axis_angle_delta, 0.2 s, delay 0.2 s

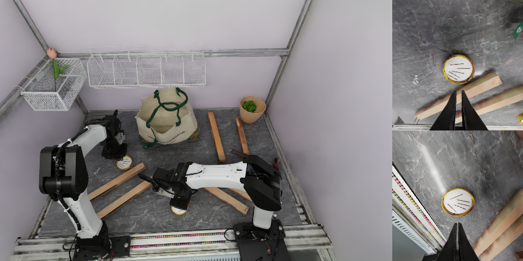R 127 -4 77, 2 4 -100, 93 -38 0, 5. L 358 282 77, 5 1 -100, -7 -100 -1, 7. Camera -135 -24 855, 63 -7 -77, -10 -99 2

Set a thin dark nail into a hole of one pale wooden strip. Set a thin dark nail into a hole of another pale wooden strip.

right position: -0.6 0.3 -0.9; rotation: -0.43 0.01 0.90 15.7; gripper: 0.5
left position: -1.3 -0.2 -0.5; rotation: 0.16 0.12 -0.98 16.4; gripper: 1.3
